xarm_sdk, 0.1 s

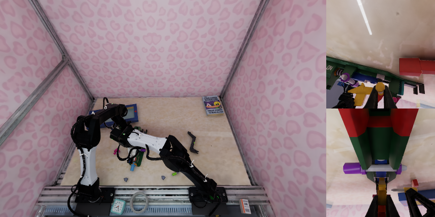R 275 97 78, 40 -7 -91, 18 98 0, 13. L 344 150 48, -31 -46 -83, 95 -17 -26, 10. Camera -114 -80 884, 64 1 -77, 0 -100 -2
right.set_servo_cartesian([274.9, 96.9, 77.7, -179.9, 23.9, 169.6])
right.set_gripper_position(117)
left.set_servo_cartesian([344.1, 150.2, 47.6, -162.9, 29.2, 88.6])
left.set_gripper_position(88)

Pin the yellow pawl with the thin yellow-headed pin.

right.set_servo_cartesian([275.6, 95.2, 77.6, -179.9, 24.3, 169.8])
right.set_gripper_position(0)
left.set_servo_cartesian([342.1, 142.2, 46.6, -162.1, 29.6, 89.0])
left.set_gripper_position(0)
